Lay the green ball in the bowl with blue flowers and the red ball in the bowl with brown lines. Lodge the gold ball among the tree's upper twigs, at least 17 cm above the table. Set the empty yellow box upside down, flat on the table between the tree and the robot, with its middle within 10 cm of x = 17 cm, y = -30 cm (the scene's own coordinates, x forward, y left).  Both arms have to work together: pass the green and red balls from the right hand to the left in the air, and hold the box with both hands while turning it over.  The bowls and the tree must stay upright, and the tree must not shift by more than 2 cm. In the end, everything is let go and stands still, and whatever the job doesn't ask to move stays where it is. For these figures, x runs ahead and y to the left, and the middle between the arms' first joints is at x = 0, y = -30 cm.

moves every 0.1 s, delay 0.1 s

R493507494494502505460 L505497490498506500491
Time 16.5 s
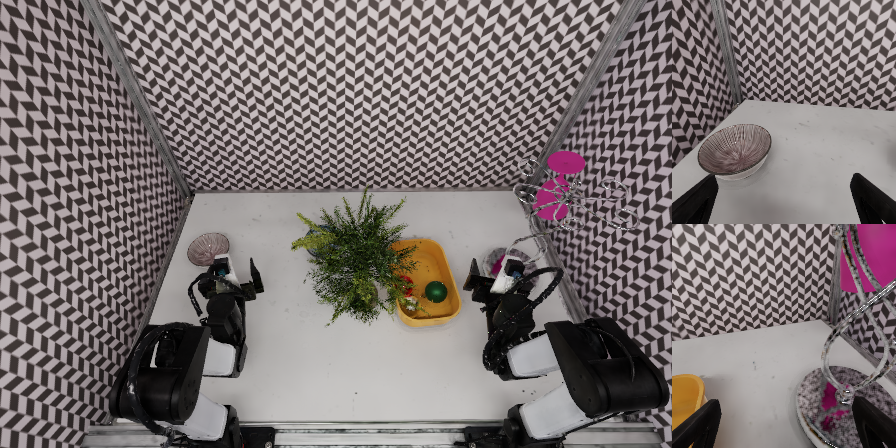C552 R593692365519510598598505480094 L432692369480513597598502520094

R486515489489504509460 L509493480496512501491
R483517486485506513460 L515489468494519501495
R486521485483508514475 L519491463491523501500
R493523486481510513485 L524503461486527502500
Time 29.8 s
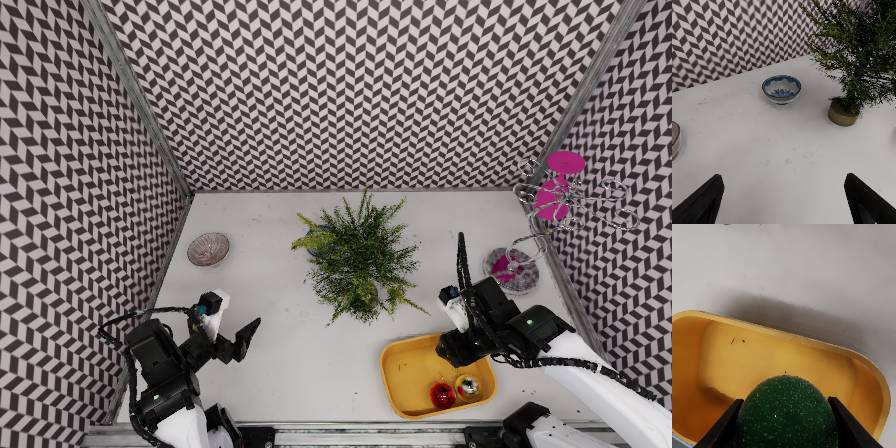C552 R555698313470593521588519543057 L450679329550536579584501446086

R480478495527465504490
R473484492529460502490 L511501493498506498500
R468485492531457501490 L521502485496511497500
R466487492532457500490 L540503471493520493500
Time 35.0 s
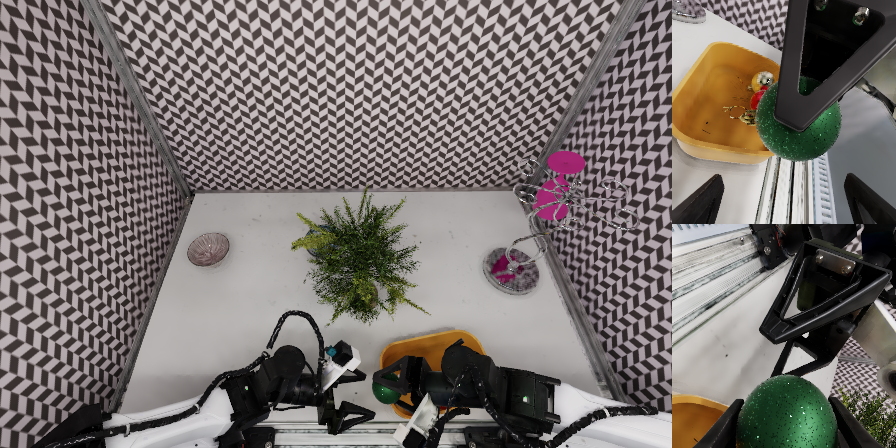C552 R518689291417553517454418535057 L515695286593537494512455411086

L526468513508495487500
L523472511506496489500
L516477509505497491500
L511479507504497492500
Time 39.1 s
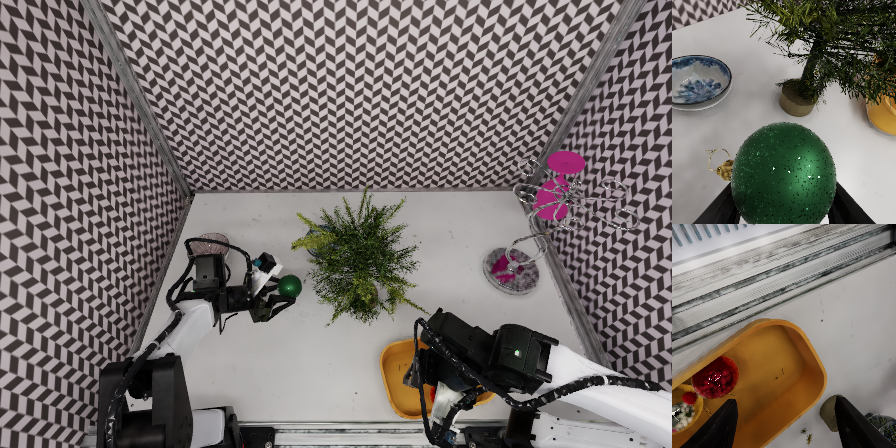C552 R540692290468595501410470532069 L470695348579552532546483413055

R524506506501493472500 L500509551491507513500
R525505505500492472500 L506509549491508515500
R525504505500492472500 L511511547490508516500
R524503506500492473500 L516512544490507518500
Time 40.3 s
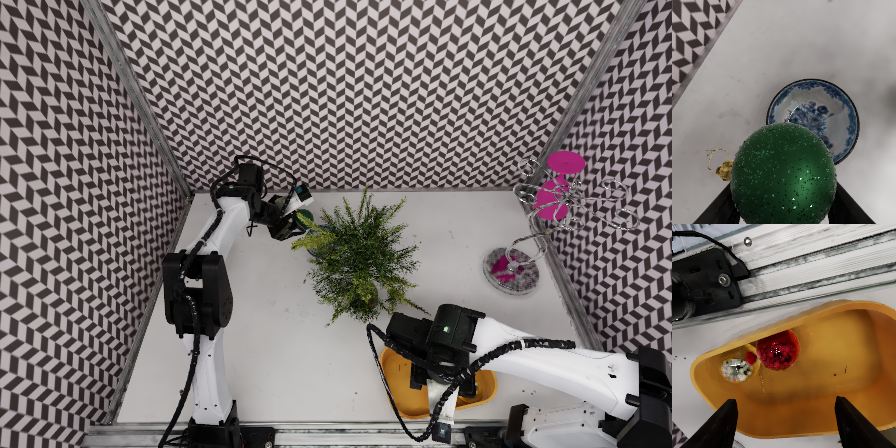C552 R551696293518598497404518522069 L473695396554579530539508408055

R504498501 L505513483489501499500
R503500500 L504512485490501499500
L504510487492501499500
L504505490494501499500
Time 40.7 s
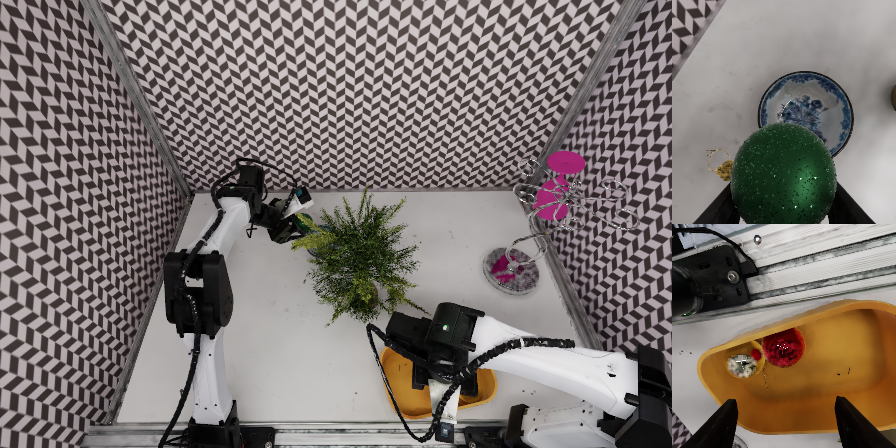C552 R552695293520598497404520520069 L472697393554580525539503408055

L504500494497501499500
L503499497
L502498500
L501497501
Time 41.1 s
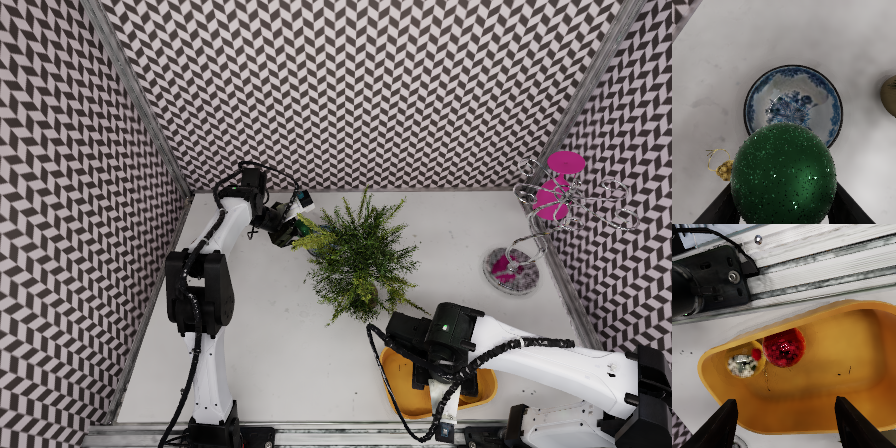C552 R552695293520598497404520520069 L473698391554582521539499408055

L501497502
L501498502
L500498502
hold
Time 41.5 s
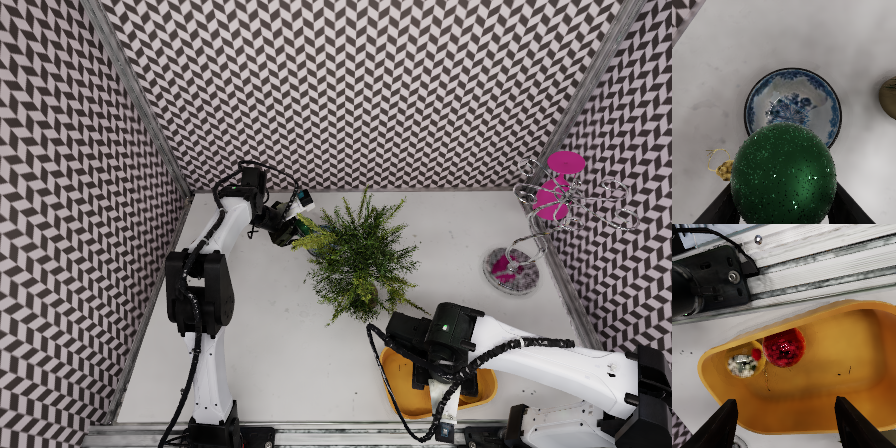C552 R552695293520598497404520520069 L473698391554581521538499408055

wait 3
R501509501 L507507503499507504500
R503519501 L514512505498514507500
R506533501 L523522506497520511500
R509542501 L527532500495523513500
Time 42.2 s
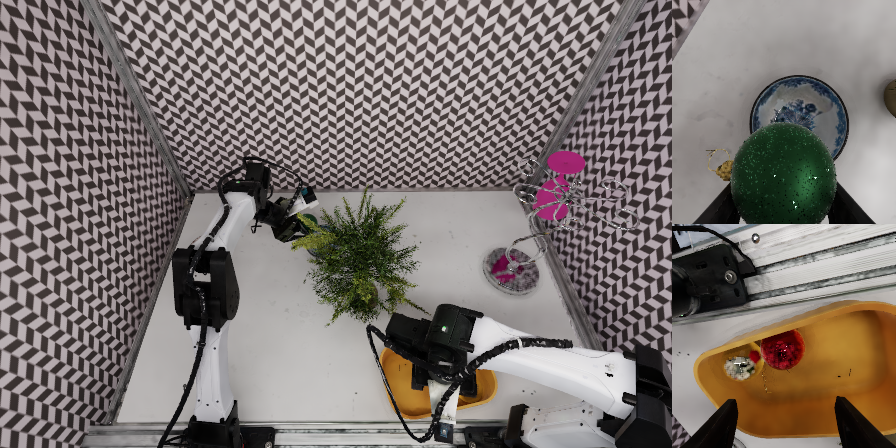C552 R553698293521598496404521520069 L476698395555582519532501405055

R507544502 L524538494494518512500
R503542503502498503500 L519539491494512510500
R500536503502498504500 L511534489495505507500
R499532503502498504500 L508527495498502506500
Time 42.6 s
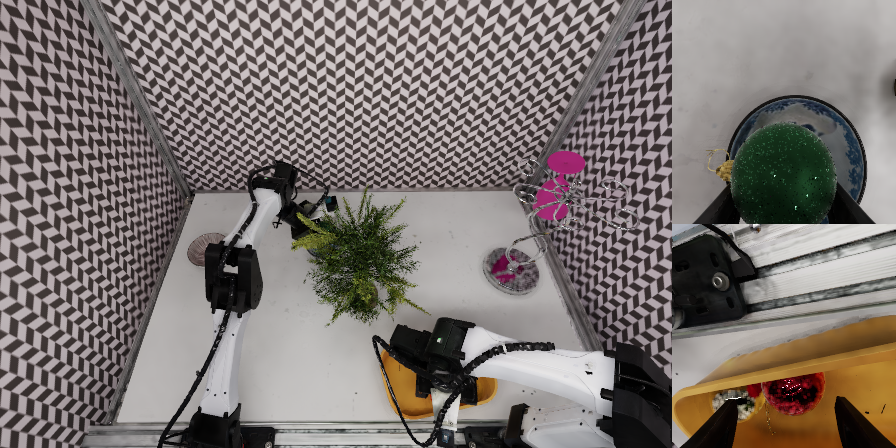C552 R557710292523597495405523520069 L486709396551586507513500401055

R499526503501499503500 L506522499500500504500
R500523502 L506521501500500504500
R500516501 L502519500499499503500
R500510500 L499515500499499503500
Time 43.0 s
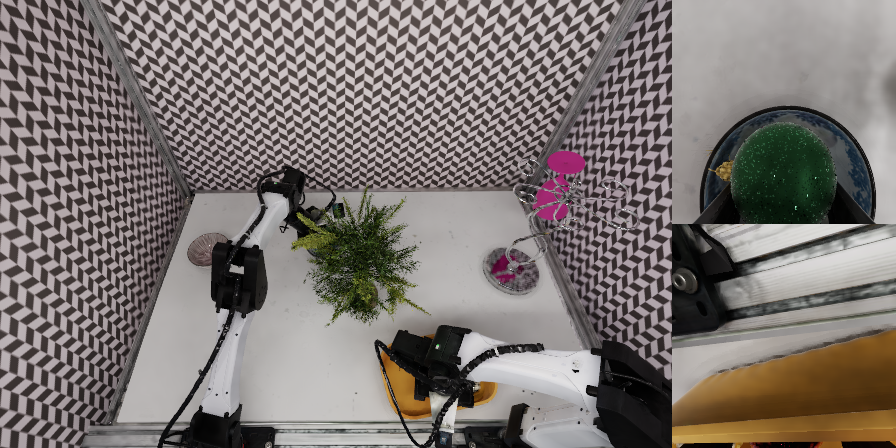C552 R557717293520598497404521520069 L490713395549587505511500401055

R501507500 L496511499498498503500
R503506499 L495510499498498503500
R504505498499499499477 L495510498498498503514
R505505498499499499477 L495510498498498503513
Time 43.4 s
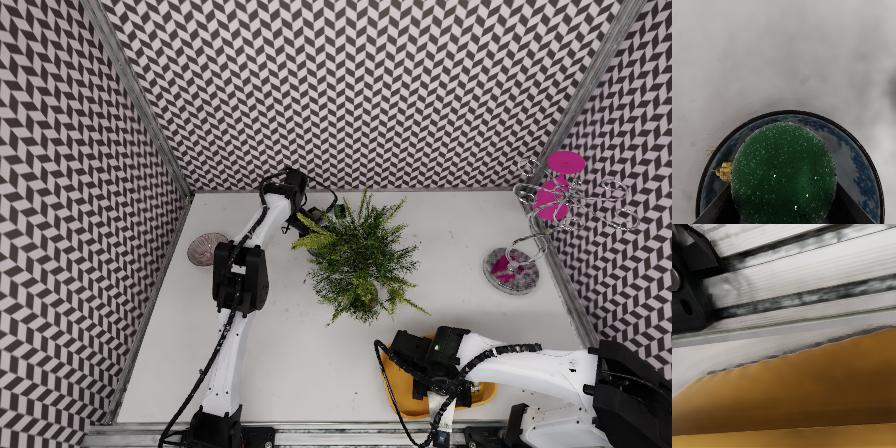C552 R556718293519598498404519520063 L490714396549587505511500401057

R504504498499499499488 L496509498498498503508
R504504498499499499491 L497505499
R504504498500499499491 L498503499
R504504498500500499491 L499502499
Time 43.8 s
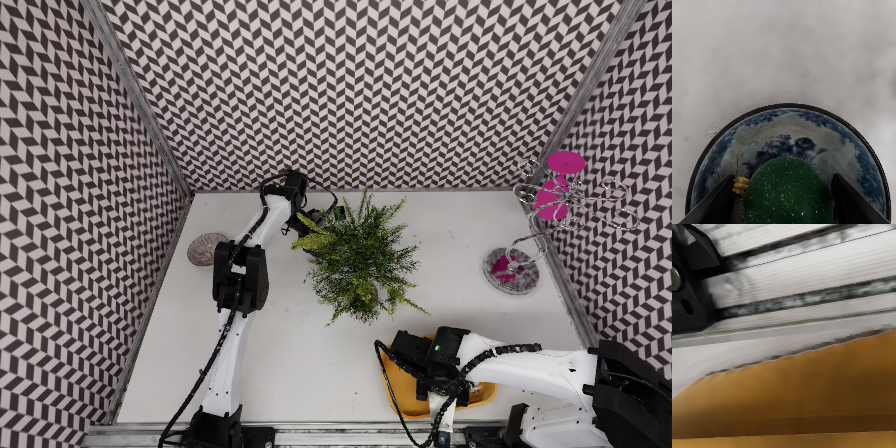C552 R556718293519598498404519520055 L489716395548588505512499401067

R503504498 L499502499
R504504498
R502492498 L493490499
R501480498 L487481498
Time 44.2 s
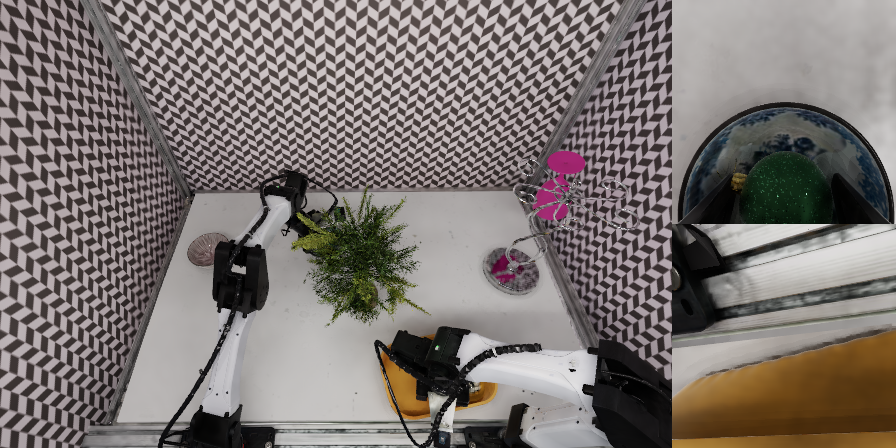C552 R556718293519598498404519520055 L489717395547588505513499401067

R499461499 L479468497
R496444500 L473456497
R487440499502502509490 L468451496503495496500
R485444494502504516490 L468451492504490493500
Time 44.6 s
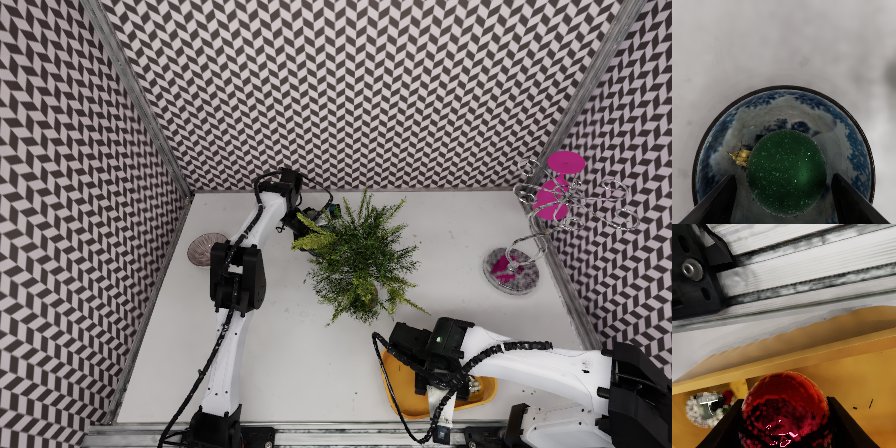C552 R553709295517599499404517520055 L484713395546589504514497401067

R477457488502507527490 L472455473501488485518
R466467486503509537490 L477454464502487477518
R454475487503510545490 L483456458502488472510
R446481490502510550490 L488457458503490470500
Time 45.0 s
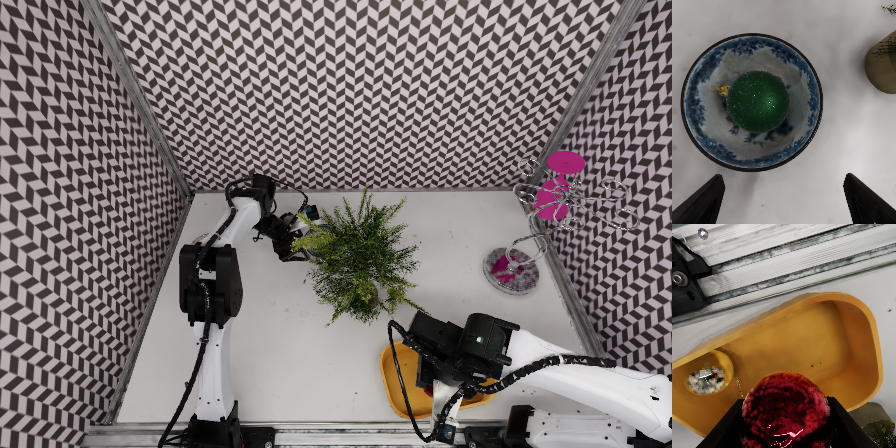C552 R547697294491599505404490525055 L473707382553585504527488405084

R440481493502510552490 L496460463505492471500
R436477496502509554490 L501462464505494474500
R438472498501507551490 L505462456506494474500
R442467500501506548490 L506462447506493474500
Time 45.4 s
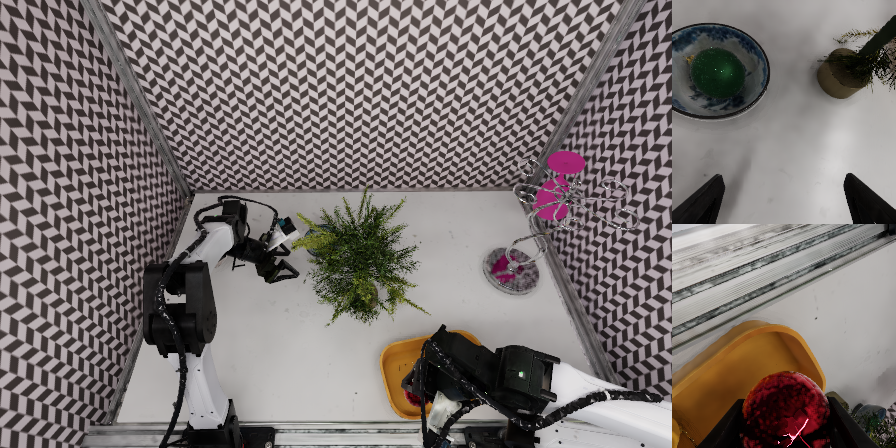C552 R536698291452587511419451532055 L469703367570571508535477409085

R447463501501505544490 L509461439506493475500
R452461500501504542490 L512460440507494477500
R463462501501503533490 L518462442508496479500
R472464501500502525490 L521466441508497481500
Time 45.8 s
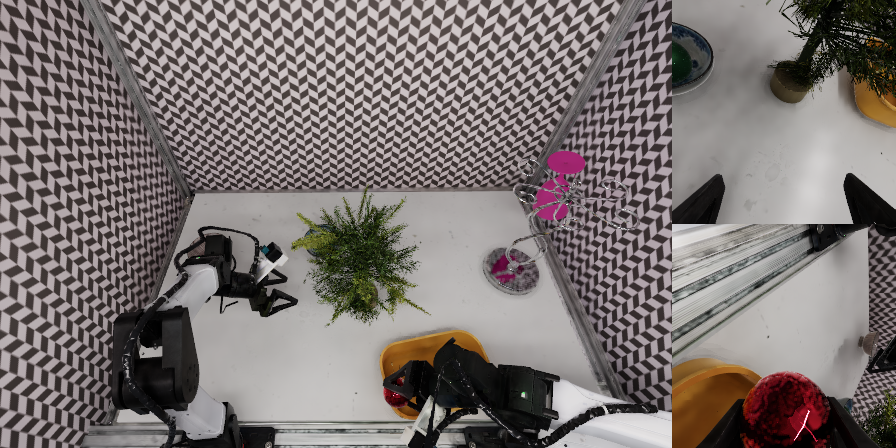C552 R524698291429568516439429535055 L471697344581557514538468413085

R479465501500501519490 L525469441507499483500
R485471499500500515490 L528470441506501484500
R488476498500499512490 L533471441505504485500
R490479497500499511490 L535474440503506485500
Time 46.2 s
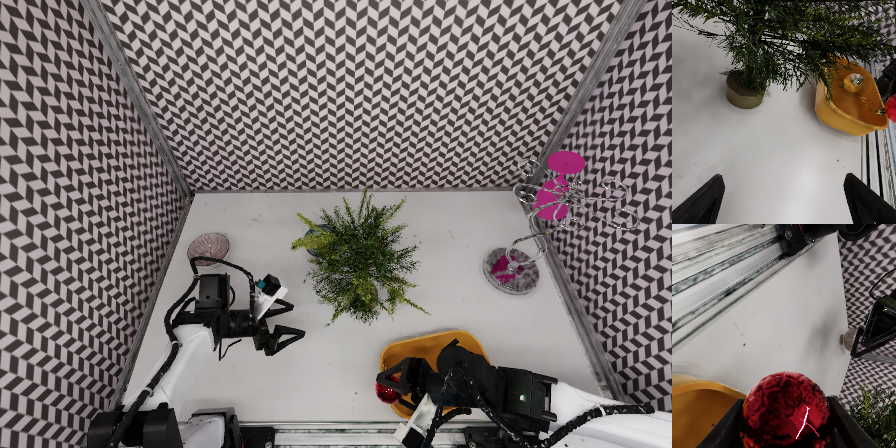C552 R520694292422560518448422536055 L478692323587546519536467413085

R491482497500499509490 L536476440500508486500
R494487498500499506490 L536477442498509487500
R496493499500499503490 L531480453497507489500
R498497500 L526482463496505491500
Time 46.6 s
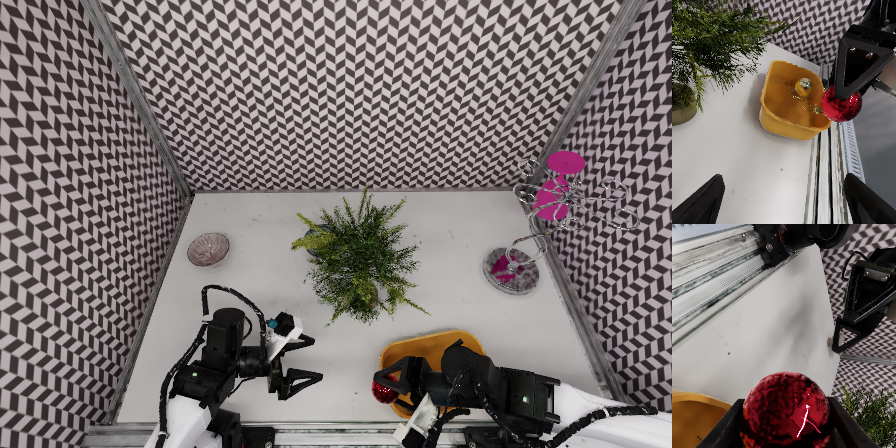C552 R518690291418554517454419535055 L490687300594534507520466408085

L529487475496502492500
L535489481497501493500
L538491493500498493500
L537488508503493493500
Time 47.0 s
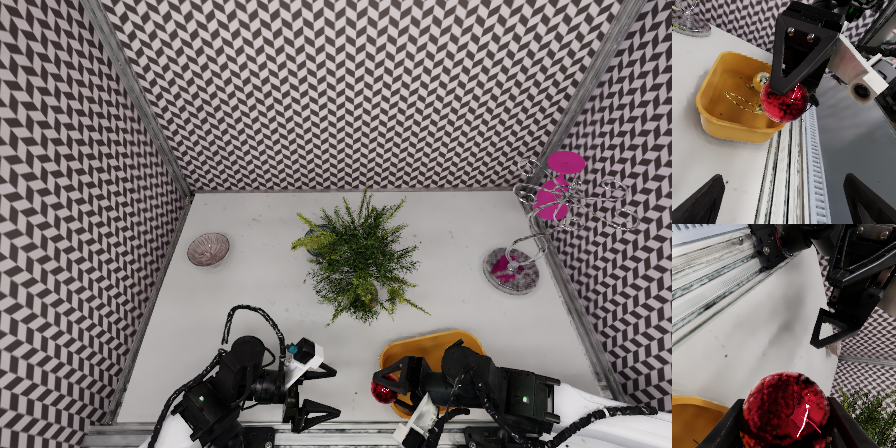C552 R518689291417553517455418535055 L500687285594532492506458409085

L525484518505490492500
L515477518508491490500
L506473514509493489500
L504474508508496489500
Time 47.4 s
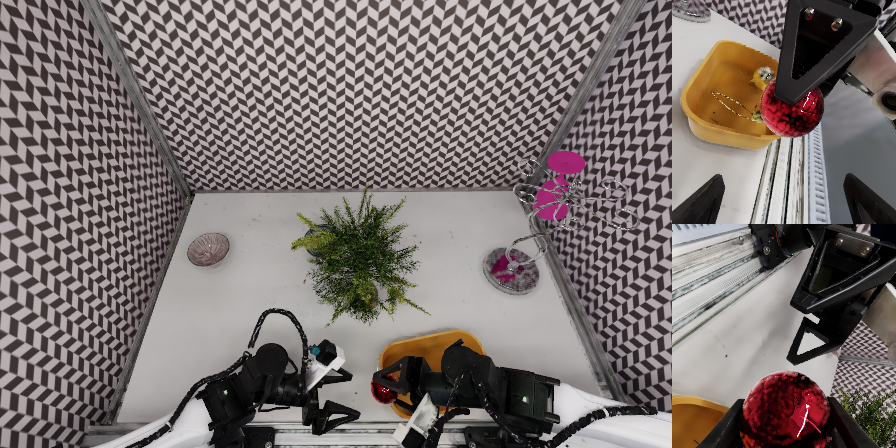C552 R518689291417553517455418535055 L507691286594535495512455411085

L502479505507498491500
L502482503506499493500
L502486502505500495500
L501491501503500497500
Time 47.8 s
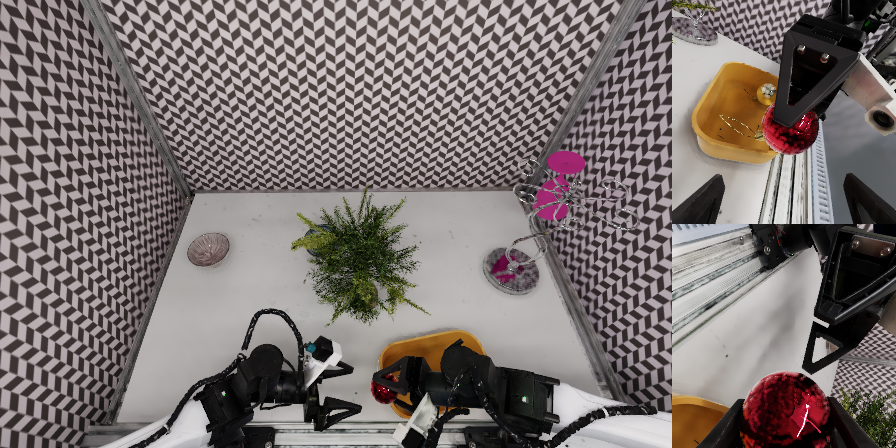C552 R518689291417553517454418535055 L508687288596529499512458410085

L501494500
L501495500
L501498500
hold
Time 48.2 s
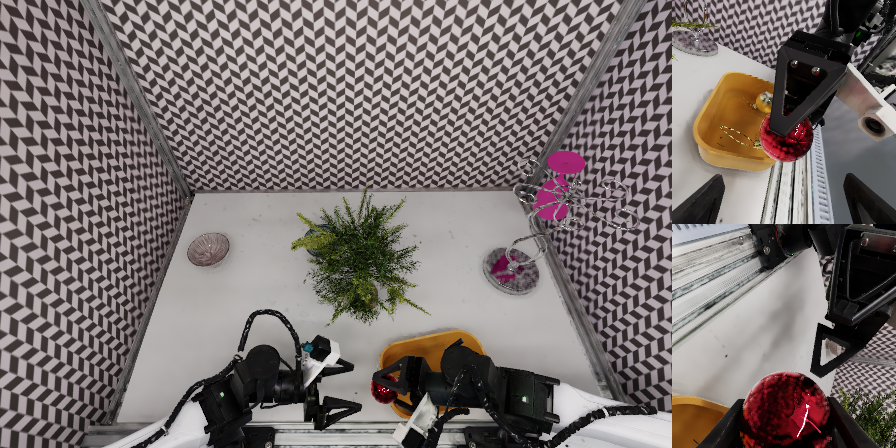C552 R518689291417553517454418535055 L508684288597526500511460409085

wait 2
L509500500505502500500
L518502501510503500500
L529503502517504500500
L536499505523503498500
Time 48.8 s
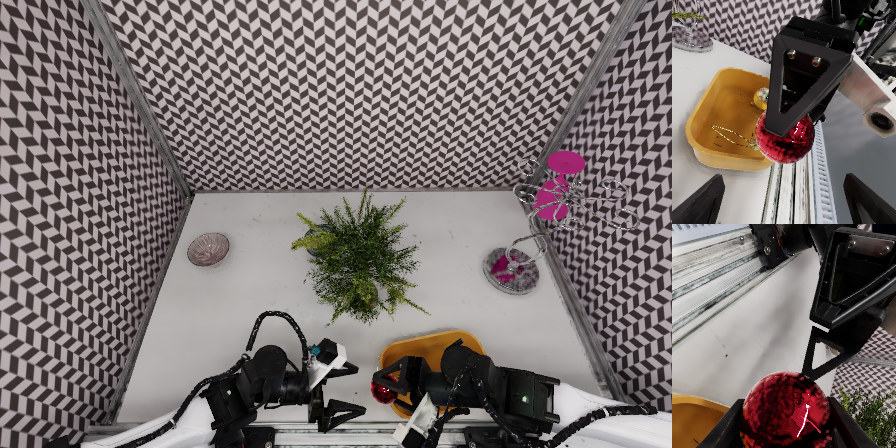C552 R518689291417553517454418535055 L511688287596529498509463408085

L533491507522501495496
L527485509518500493500
L519481510513498491500
L517483508508498493500
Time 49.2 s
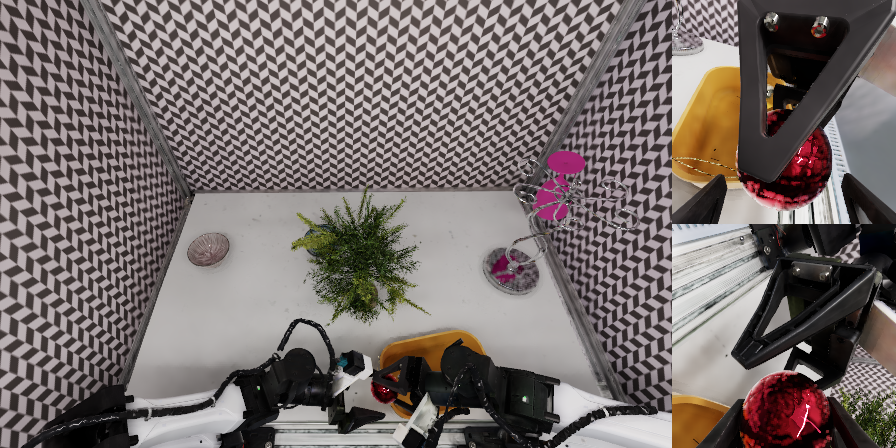C552 R518689291417553517454418535055 L520692287594533498506477403082

L511489505505499495500
L507491504503499496500
L503492503502499497500
L502494502
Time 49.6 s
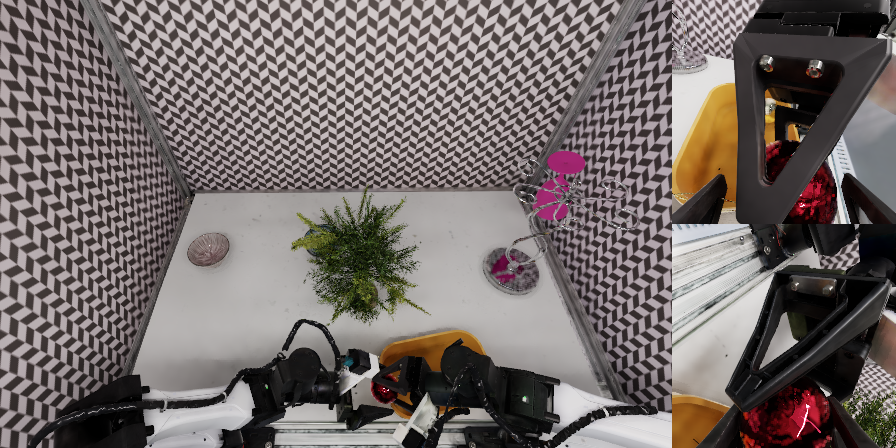C552 R518689291417553517454418535055 L523690289596529500506481402081

L501496502501499499464
L501496502501499499464
L501496501501500499481
L501497501500500499492
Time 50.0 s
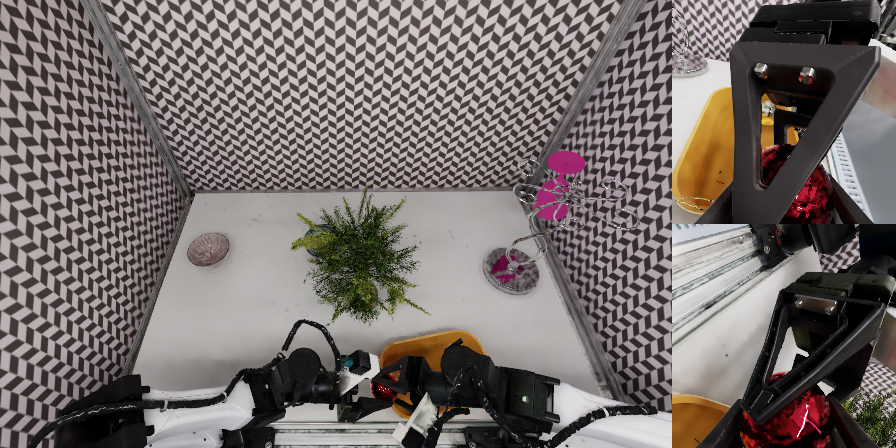C552 R518689291417554517454418535055 L524690289596528500505483402054

L501497501500499499492
L501497501500499499492
L501497501
L501498501
L501497501
L501497501
R500500500500500500526 L501497501
R500500500500500500526 L500497501
R500500500500500500518
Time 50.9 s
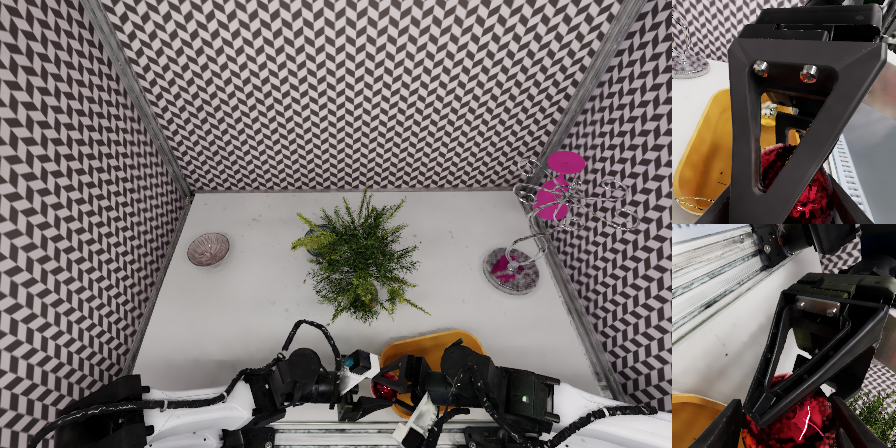C552 R518689291417554517454418535070 L524689289596527501506483402054

L498505498
L497507498
L497507498
L485504497
L473502496
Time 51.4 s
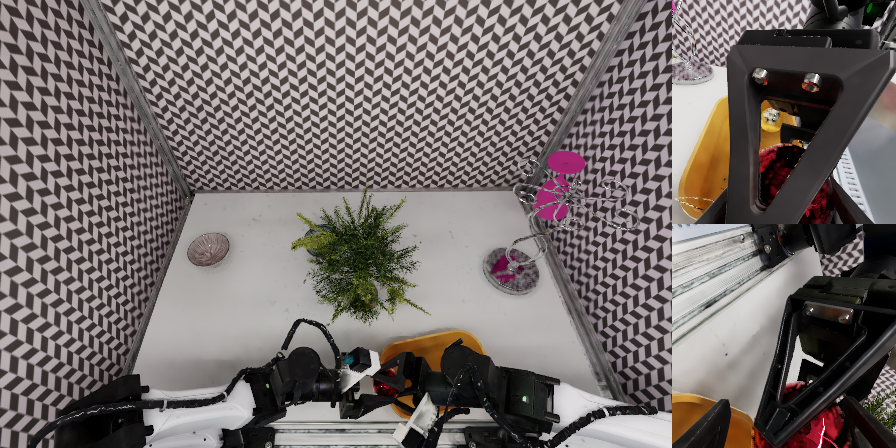C552 R518689291417554517454418534079 L524687290597526502507484402054

R510494498 L453500499498500503490
R522493496 L441501504497498505490
R536498494494505495490 L436508517494492509490
R542503494490508491490 L436519523490489514490
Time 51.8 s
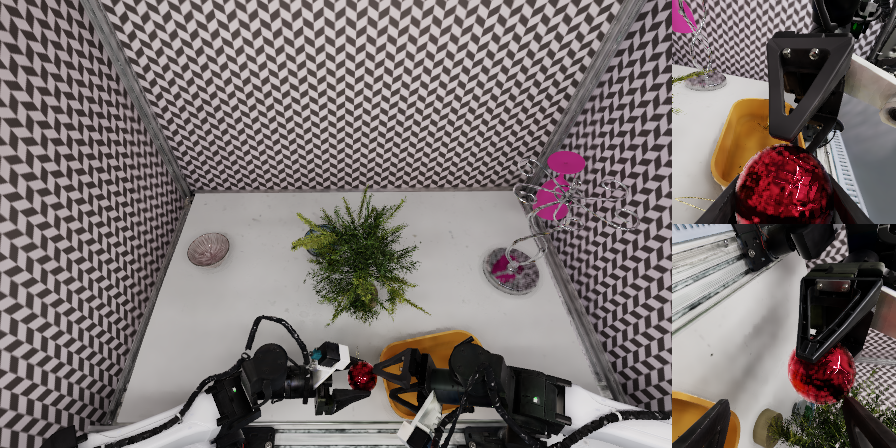C552 R519683291415549519459415533078 L510679293598519509511486402054

R537507499485515490494 L441536527483487520490
R531512504481521489500 L443537528479486520490
R531521509475530487500 L445528525480487516490
R535524513471538486500 L447522525481487513490
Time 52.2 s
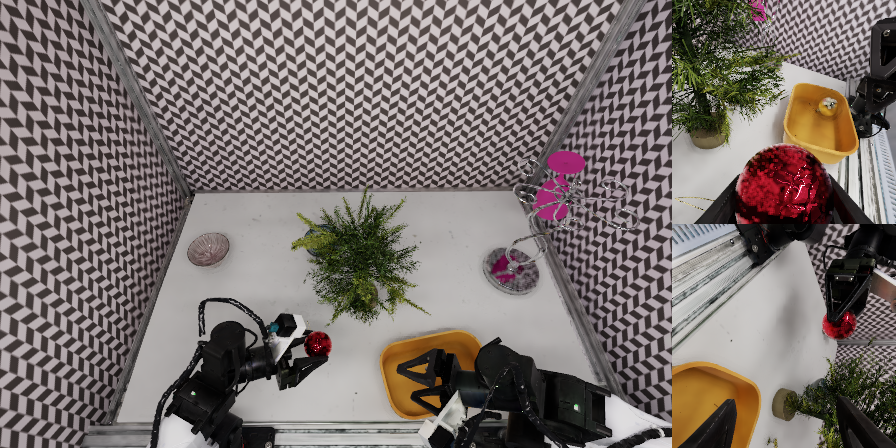C552 R529681290419554523461421547070 L489683310589533532540482410054

R537522514469543486500 L449519525482488511490
R538522514469546486500 L450517526485487510490
R540523513470549486500 L450513528487487509490
R541523511471550486500 L450510530489485509490
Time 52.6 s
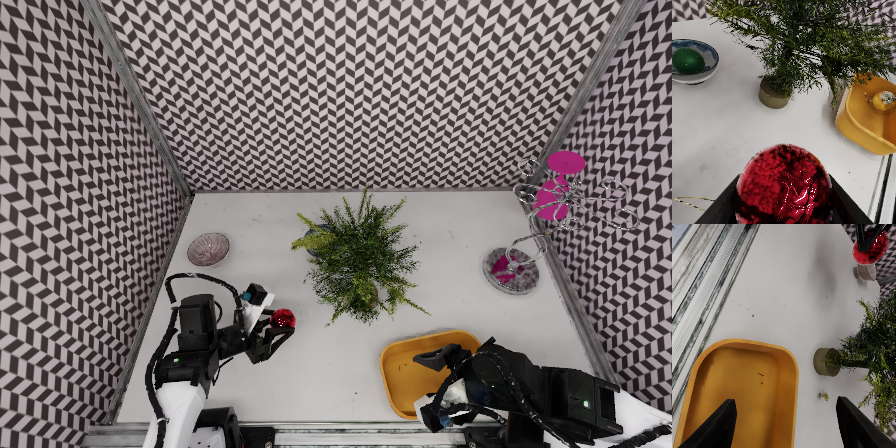C552 R537684293436570531477444579070 L470688325573550545563474427054

R542520509473551486500 L449509534489483509490
R542518507475551486500 L447510537489481510490
R543517505477552486500 L445510539489479511490
R543517503478553485500 L442510542488478512490
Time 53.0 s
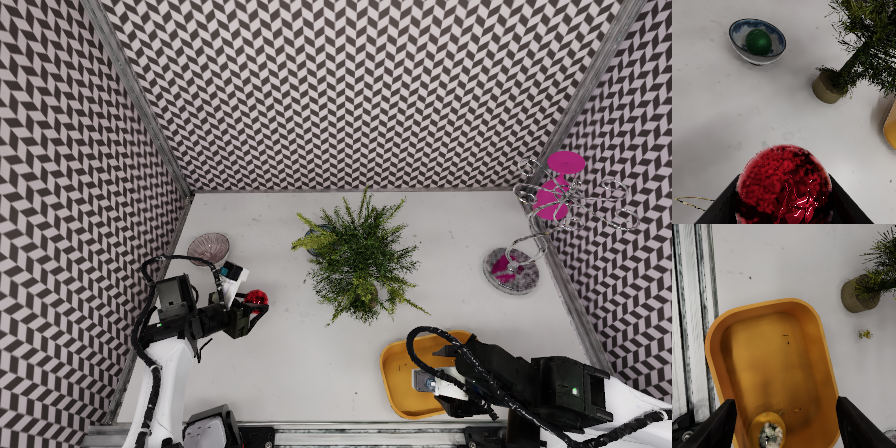C552 R546688294461586532511470595070 L453690338558562553579473444054

R543516501480554485500 L440509544488476512490
R543514499481554484500 L438509546488474511490
R542513497482553484500 L436510546489473511490
R541511495483552483500 L435511545488472511490
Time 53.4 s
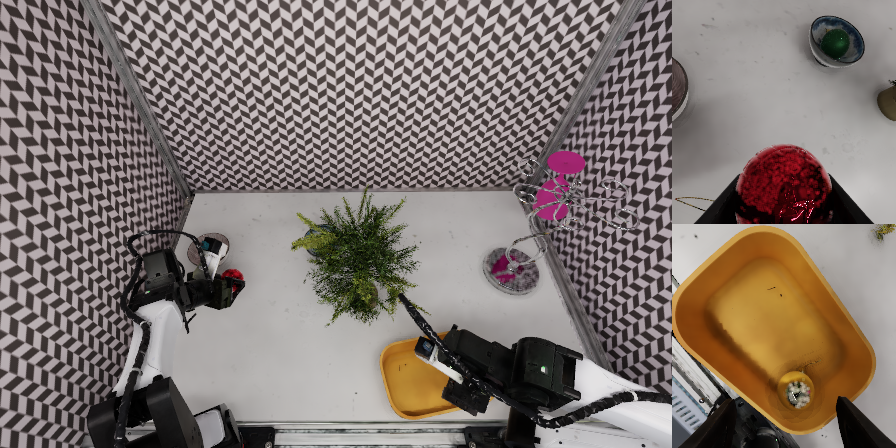C552 R554692296488596524554486583070 L435693354537573557592479466054

R535510493485544485500 L434511545488472511490
R530507491487537487500 L434510544488472511490
R523504491491524490500 L443510535489475510490
R517501491495514493500 L452510526490478508490
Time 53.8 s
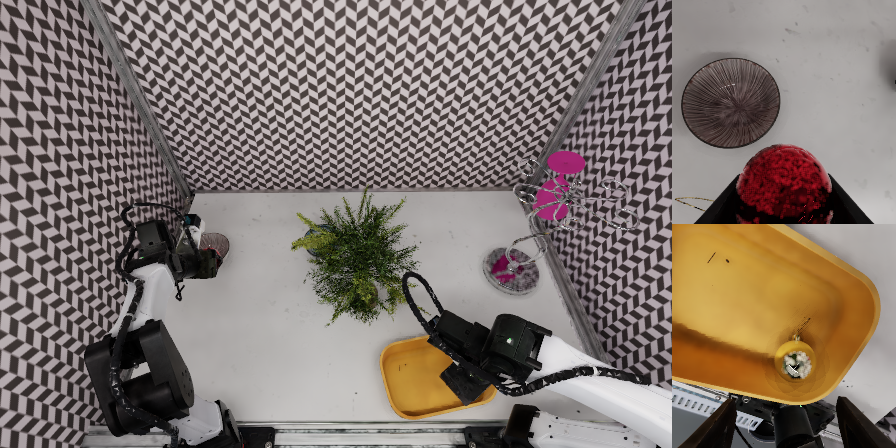C552 R561695297507599510583488555070 L417695371514582556599489492054

R512500492497507495500 L470509510492485505490
R511499494498504495500 L483509500494491502490
R510499495498503495500 L493509494494495500490
R510500495498502495500 L496509494495497499490
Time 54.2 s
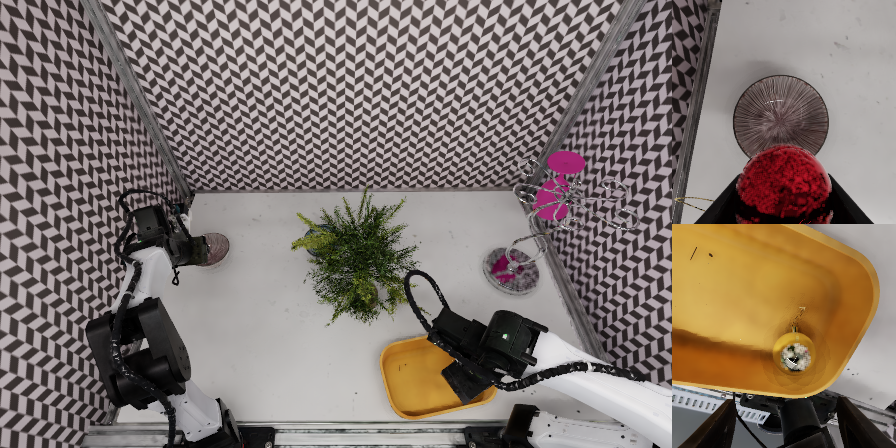C552 R562695296510599507587488548070 L408695377501584555600495506054

R509500496498501496500 L497509494495498498490
R507501498499500497500 L498508494495498498490
R504501499 L498508495496499498490
R503501500 L499506496497499499490
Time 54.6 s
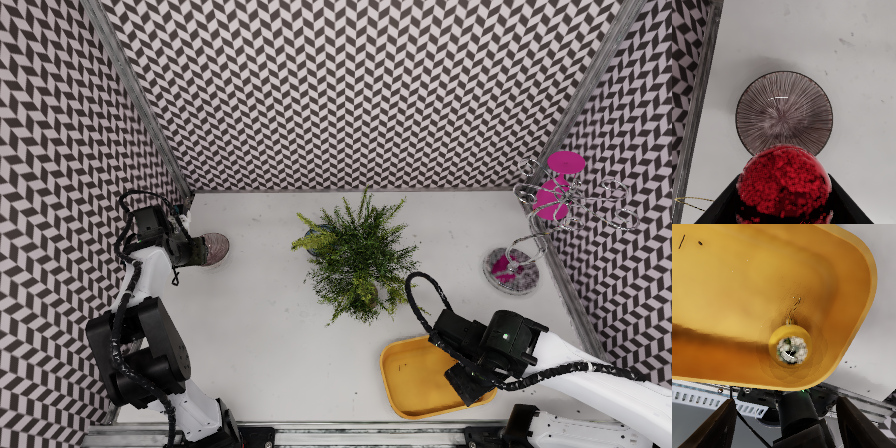C552 R564695295512599505587487548070 L407696376500585553600495508054

R502501501 L500503498
hold
hold
hold
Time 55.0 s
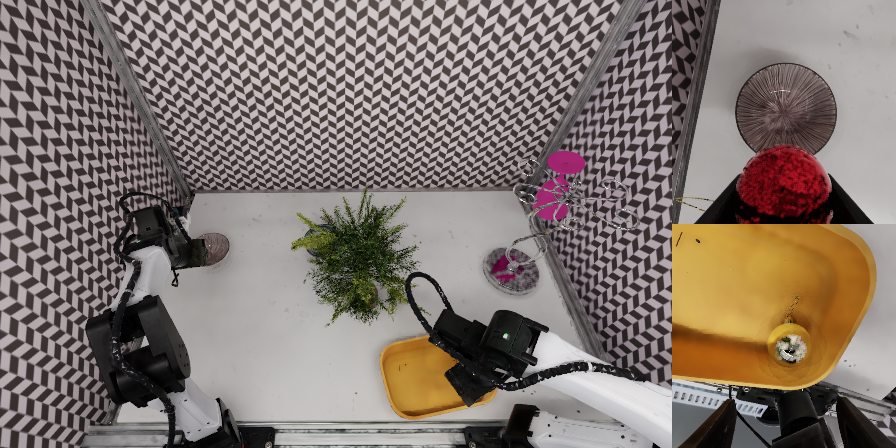C552 R564695295513599505587486547070 L407697375500586551599494509054

hold
R502510501 L500506510496500499490
R504520501 L500512519491500499490
R505533501 L500521526489500498490
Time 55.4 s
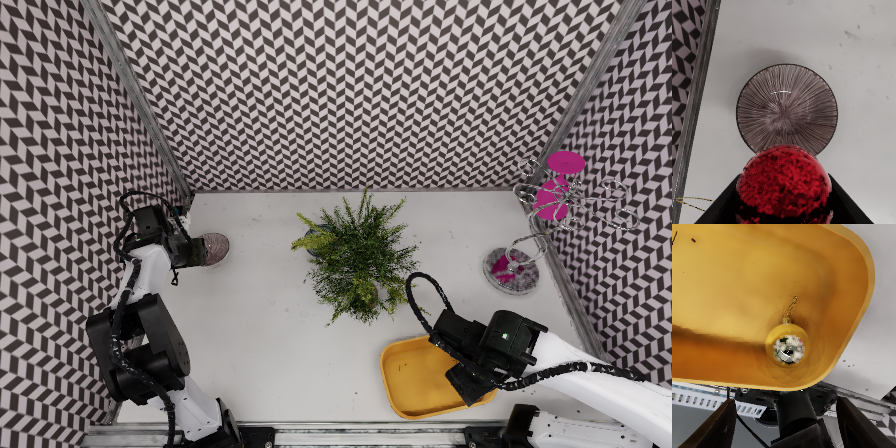C552 R565697295514599505587485547070 L406698377500587549599494509054

R503538504 L503529525488501498490
R500539506503499503500 L506532519490501498490
R497537509503499504500 L505532516493500499490
R495532510504498505500 L504527513496500499490
